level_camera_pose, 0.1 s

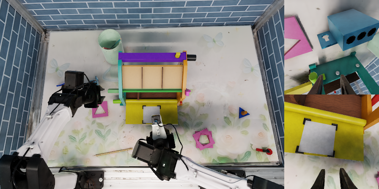R 60 777 52, 4 78 62, 98 -16 13, 24. L -198 782 216, 37 86 35, -4 -36 93, 30. Camera 868, -2 97 26, 100 2 0
R515694263504578562598484513024 L451696304537586535496464593030

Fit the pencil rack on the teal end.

R523696260496594534590489542024 L444693306542589518492483598030
